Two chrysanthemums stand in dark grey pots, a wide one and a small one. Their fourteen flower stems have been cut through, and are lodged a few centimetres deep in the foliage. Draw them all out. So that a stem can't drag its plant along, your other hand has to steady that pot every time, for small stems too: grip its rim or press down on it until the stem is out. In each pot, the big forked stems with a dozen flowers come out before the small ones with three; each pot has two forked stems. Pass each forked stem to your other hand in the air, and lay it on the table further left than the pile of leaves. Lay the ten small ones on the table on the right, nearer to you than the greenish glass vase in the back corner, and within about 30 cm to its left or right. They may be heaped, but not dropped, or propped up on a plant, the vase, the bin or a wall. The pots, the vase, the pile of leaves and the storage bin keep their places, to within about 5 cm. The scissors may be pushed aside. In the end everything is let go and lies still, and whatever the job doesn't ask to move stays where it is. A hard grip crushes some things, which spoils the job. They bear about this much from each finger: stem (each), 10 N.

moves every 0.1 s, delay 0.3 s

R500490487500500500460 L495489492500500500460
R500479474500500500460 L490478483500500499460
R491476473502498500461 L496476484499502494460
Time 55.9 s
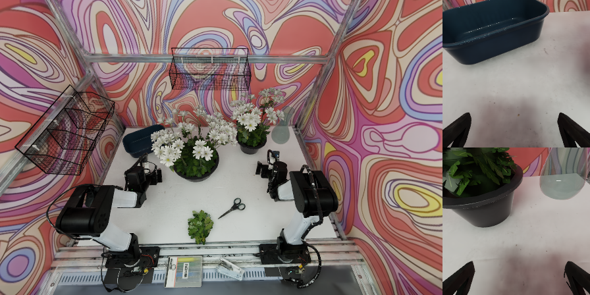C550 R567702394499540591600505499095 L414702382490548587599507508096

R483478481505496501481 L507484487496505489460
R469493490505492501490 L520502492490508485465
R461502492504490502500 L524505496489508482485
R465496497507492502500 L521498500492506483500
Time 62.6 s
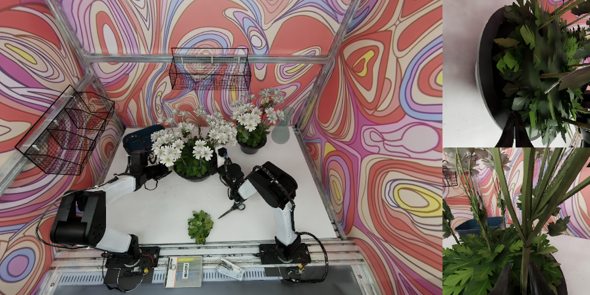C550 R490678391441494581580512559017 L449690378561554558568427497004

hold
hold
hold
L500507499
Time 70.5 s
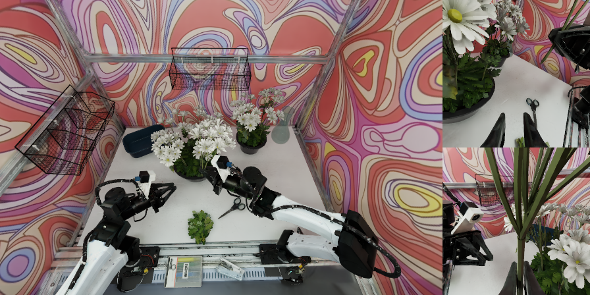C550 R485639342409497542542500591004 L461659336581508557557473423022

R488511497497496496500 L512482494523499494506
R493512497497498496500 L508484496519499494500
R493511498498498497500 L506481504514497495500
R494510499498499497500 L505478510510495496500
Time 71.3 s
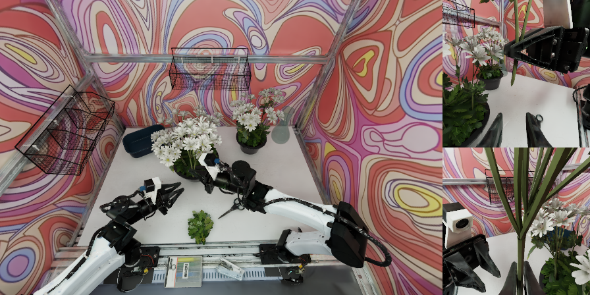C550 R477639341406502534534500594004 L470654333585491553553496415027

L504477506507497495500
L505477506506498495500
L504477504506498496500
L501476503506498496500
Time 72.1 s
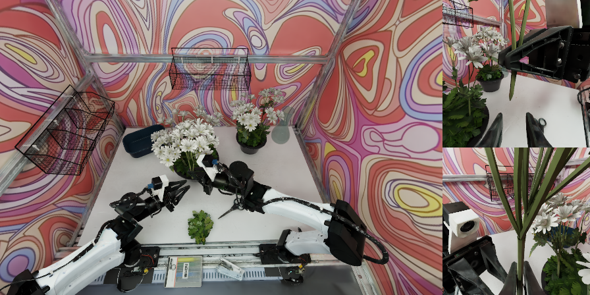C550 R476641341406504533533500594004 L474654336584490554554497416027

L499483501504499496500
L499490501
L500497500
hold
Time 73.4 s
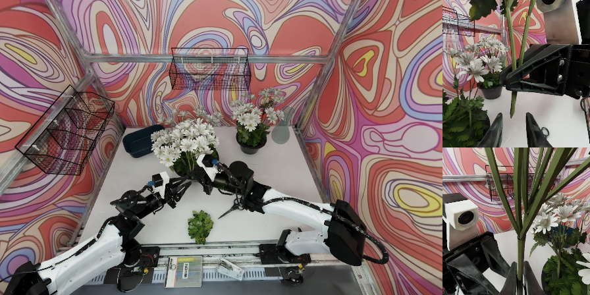C550 R476641341406504533533501594004 L476651338583487554554499416027

L506489504505499498500
L506490504504499498500
L505493504503499499500
L505494503503499499488
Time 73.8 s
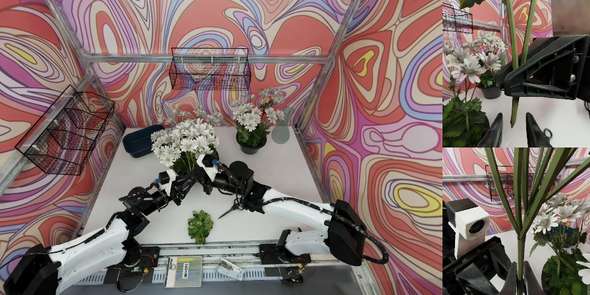C550 R476641341406504533533501594004 L480651341583487554554500416027

L504495503502499500488
L502495501503499500493
L500495501
L500498500
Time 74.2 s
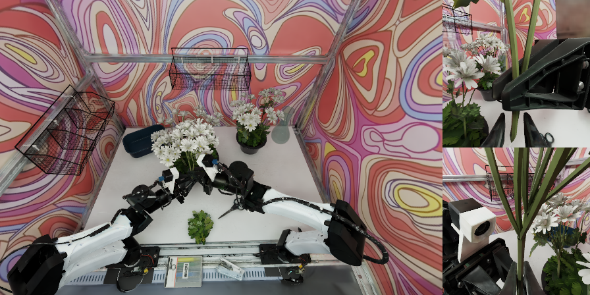C550 R476641341406504533533501594004 L482651342583487554555500416016

hold
hold
L500499500501500500490
L500499500501500500490
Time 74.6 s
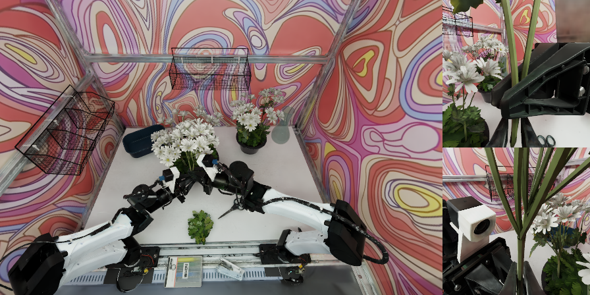C550 R476641341406504533533501594004 L483650343583486555555501417016

hold
hold
hold
hold
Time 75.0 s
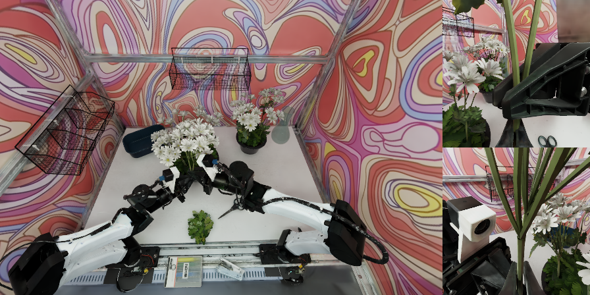C550 R476641341406504533533501594004 L482650343582486555556501417004

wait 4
R500500500500500500520
R500500500500500500520
R500501500500500499511
hold
R500502500
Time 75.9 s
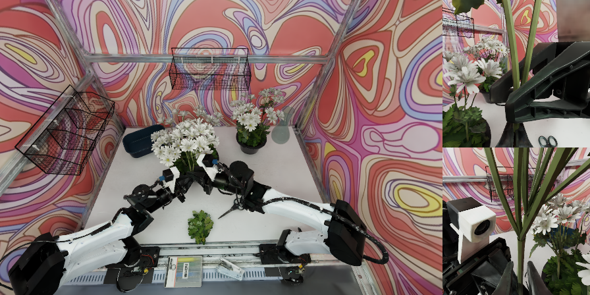C550 R476640341406503533533500594018 L482650343582486555556502417004

R500503499
R507503497
R514503495
R520502492 L487501492
R524504489 L475502485
R521510490 L469492482494496500500
R516515492498499497500 L471491486485493502500
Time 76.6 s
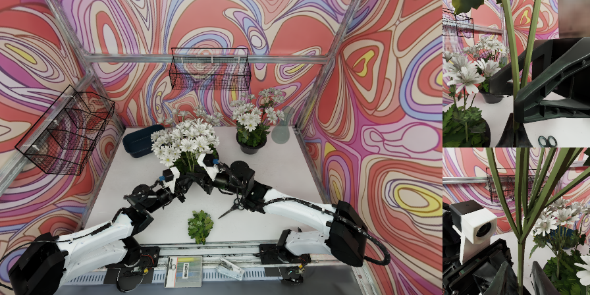C550 R477639340406502533533500594023 L482649343582486555555502417004

R510518495497499496500 L482501495481493505500
R507518496497500496500 L484500502476489505500
R506517497498500497500 L484505504472487506500
R505516497498501497500 L483505504475488505500
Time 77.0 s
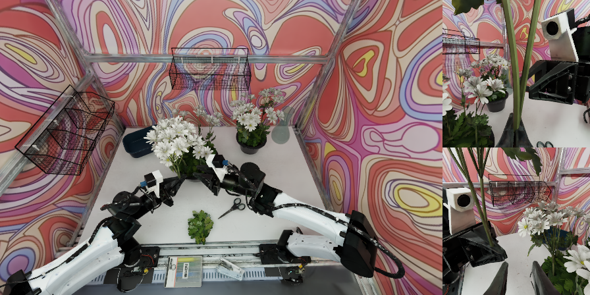C550 R483636338406500533533500594023 L473637335580477555557503418004

R504517498499502497500 L476499506477484503500
R504517500500504498500 L472501508475481502500
R503522503500506498500 L468501507475478501500
R501523505501508499500 L464499508476476499500
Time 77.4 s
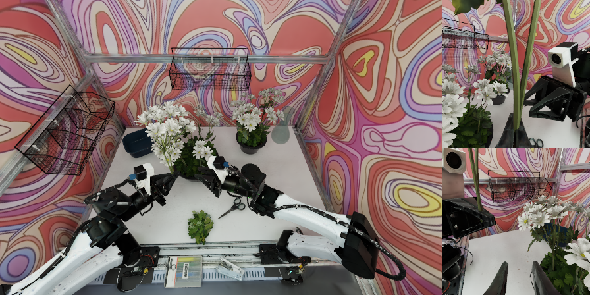C550 R484639338406502533533500594023 L468629333575488565564489424004

R498523507502510500500 L461505512477474499500
R496524509503511500500 L460511515478473499500
R496524511503512500500 L461516517479472498500
R497521512503512501500 L462518516480472498500
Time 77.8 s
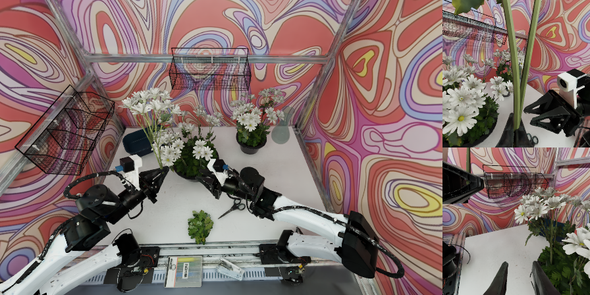C550 R483644339408503538538500592023 L460621333563498578575472439004

R498518512504512501500 L462520513481473497500
R498517512504512501500 L461520511482473497500
R498517511504512501500 L462524508483473497500
R499517511504512501500 L464528507482473497500
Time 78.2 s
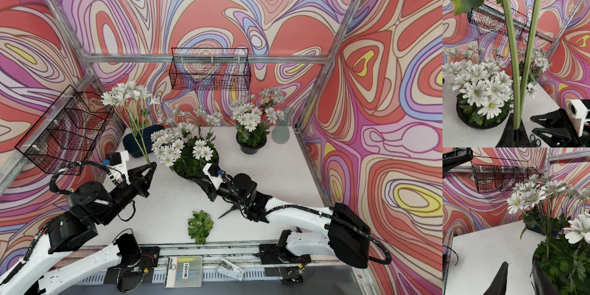C550 R481651341411504546546498589023 L451621336546508589583461460004

R500517511504512501500 L467537504482474498500
R500516512503513501500 L468544501481473499500
R500515511503512501500 L471551497481475501500
R501514511503511501500 L473554495481477502500
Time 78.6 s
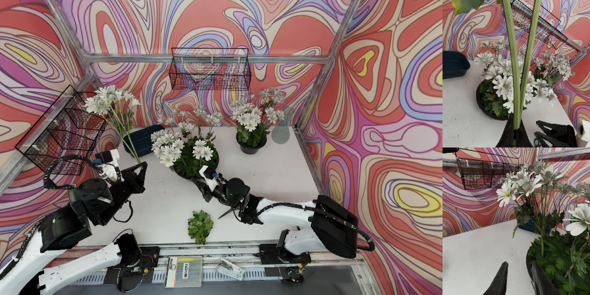C550 R478656344416503554554496584023 L442625338527520594586451486004

R502509509503509501500 L474546495485480503500
R502508508503509501500 L477548494486482504500
R501507507503508502500 L480552492485485506500
R500508507503508501500 L482555492485487508500
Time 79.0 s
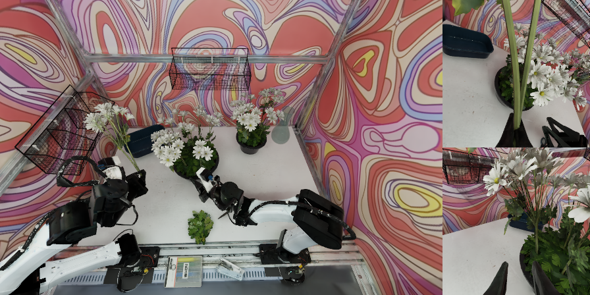C550 R477661348422502562562494578023 L438637337511537592585448511004

R499507508503508501500 L484556492484489509500
R498505509503508501500 L486556491484491509500
R498502509504508502500 L488554490484493509500
R498503509503508502500 L487555490484494509500
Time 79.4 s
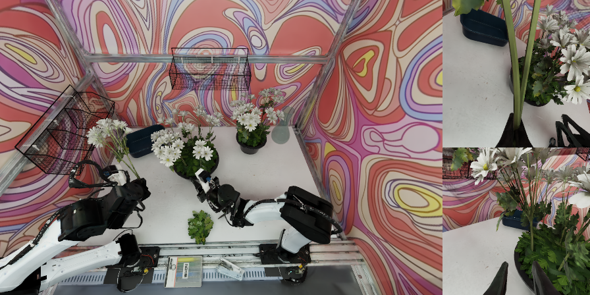C550 R476666351427502568568492573023 L435651335500550586582450529004

R498505509503508502500 L486556490484495510500
R497504508503508502500 L486552491484496510500
R497505509503508501500 L484552494484497510500
R497505509503508501500 L481551497485498511500
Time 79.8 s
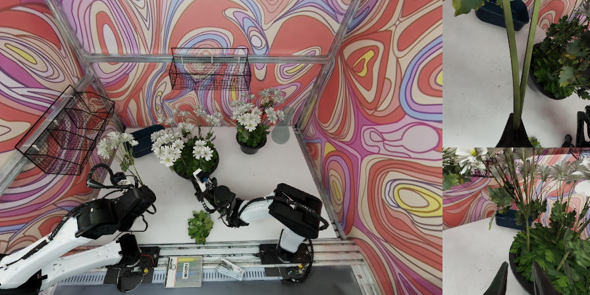C550 R474668353431500573572491569023 L435663334496561579582457537004

R498505509503508501500 L480548497486500511500
R498507509502508500500 L476543500487503512500
R498508509502508500500 L472539504488505513500
R498507508502507500500 L471535505489505513500
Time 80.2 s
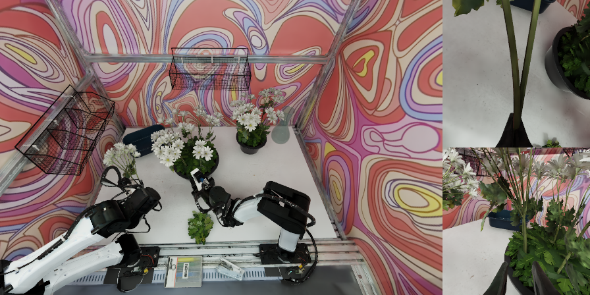C550 R472670357436498577577491563023 L431677333489571569583468546004

R497508508502507500500 L470533507489508513500
R497509508502508500500 L469530510489509513500
R497509508502508500500 L469528510489509512500
R497510509502508499508 L473530509487509511500
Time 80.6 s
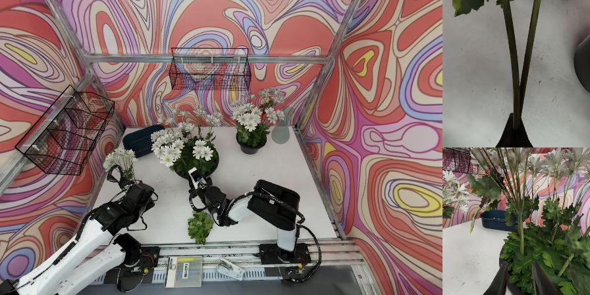C550 R471672360442497581581490558023 L422688335482577561584479551004

R497511510502508499508 L477530508487508508500
R498509508501507499505 L482527505489506506500
R498511509501508499500 L490527500488500501500
R498511509501508499500 L496525497488496498500
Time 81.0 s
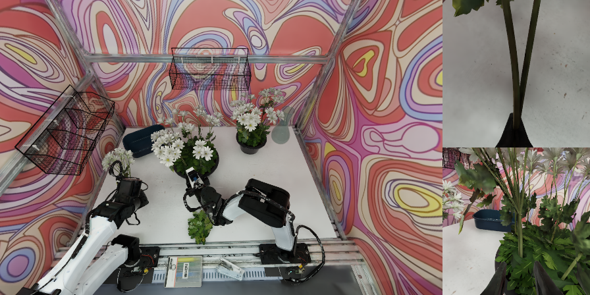C550 R468675364448496585585489551031 L411696340476582552586493550004

R498511508501508499500 L497523494488493497500
R500510503501505498500 L496519494490493497500
R503507500500503498500 L496512496493494497500
R503505498 L496509497495496497500
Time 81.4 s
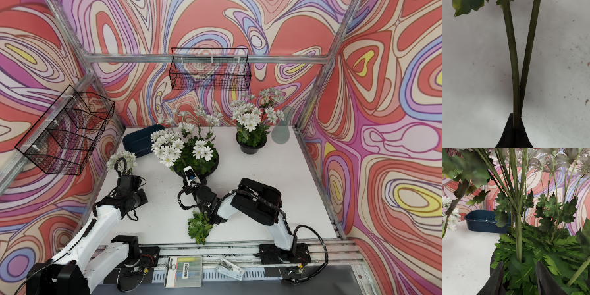C550 R466677367453495588588488546031 L409703341477587543587499550004

R502504498 L496509496495497498500
R502504497 L496510495495497498500
R502504497 L497509494495498499500
R501504497 L497510493495498499500
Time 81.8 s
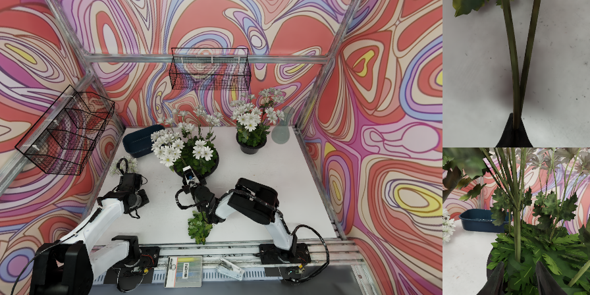C550 R466678368455495589589488544031 L409707340479591535585499552004

R501504498 L497510491495499500500
R502504499 L497509490495499500500
R502504500 L497508489494499501500
R502504500 L497508488494499501500
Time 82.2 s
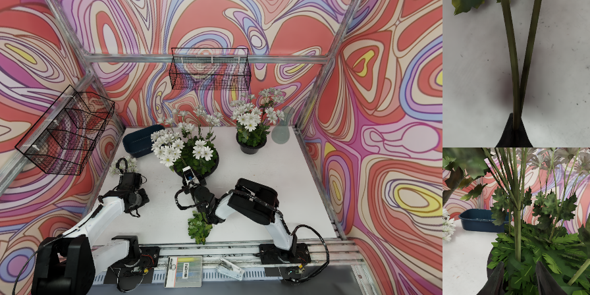C550 R466678367456494590589487543031 L409709342481592535584497553004

R501504500 L496508488494499501500
R501503500 L496508487494499501500
R500502500 L497508487494499501500
L498507488495499501500
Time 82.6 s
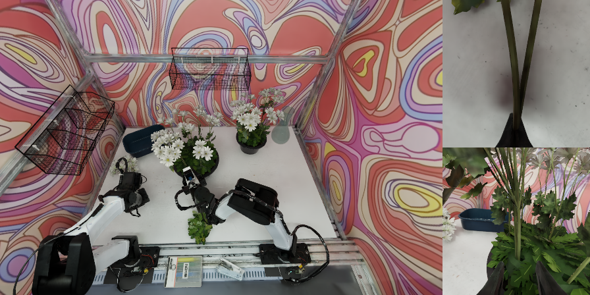C550 R467678367456495590589487543031 L409709342481592535584496553004

L498506489495499501500
L498506490496499501500
L498505492497499501500
L498503495
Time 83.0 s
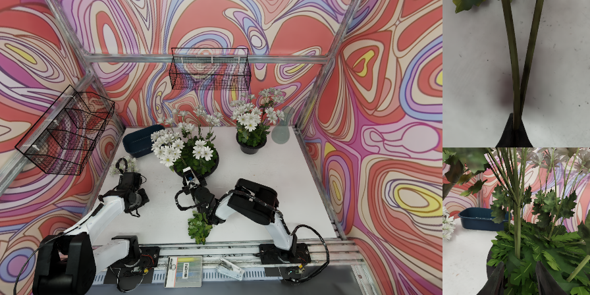C550 R467678367456495590589487543031 L409710341481592534584498554004

L499501498
hold
hold
hold
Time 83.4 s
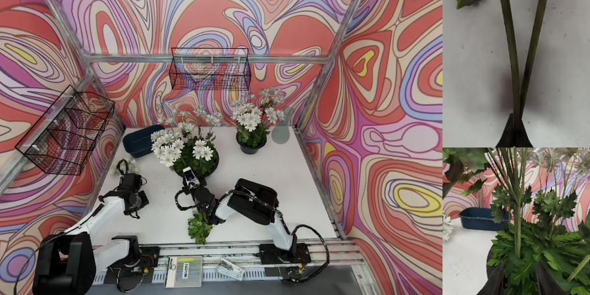C550 R467679367456495590589487543031 L409711339481593530584500554004

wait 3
L500499502
L500499502
L500499502
L500499502
hold
L500499502
hold
hold
L500499502501500500520
L500499502501500500520
L500499501501500500512
